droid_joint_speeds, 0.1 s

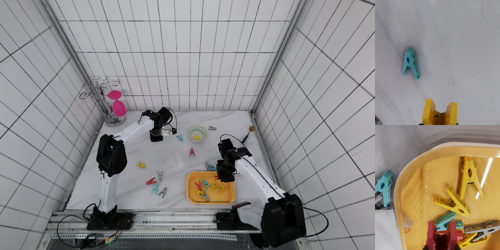R joints 15 69 48 -64 -8 102, 184 -230 99, 5 15 -99, -100 -7 -7, 16. L joints -30 125 111 -69 -18 49, 420 126 111, 26 21 -94, -94 -18 -30, 17. Camera -134 -63 887, 64 0 -77, 0 -100 0

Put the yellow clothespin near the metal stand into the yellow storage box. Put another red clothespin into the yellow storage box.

[0.25, -0.30, -0.50, 0.15, 0.12, 0.12, 1.00, -0.26, -0.02, 0.01, -0.15, 0.02, -0.66, 1.00]
